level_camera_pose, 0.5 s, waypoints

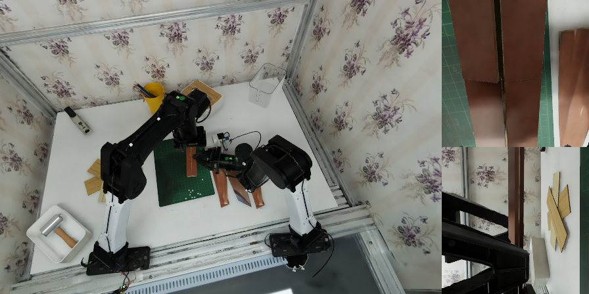R -99 761 401, -99 1 17, 1 100 -2, 4. L -117 752 437, 0 100 -1, 100 0 9, 61. Camera 877, -1 86 51, 100 1 0
R475690350401501517501600498004 L471688359500600499600500509061

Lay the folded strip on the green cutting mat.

R475690350401501517501600498000 L471688359500600499600500509049
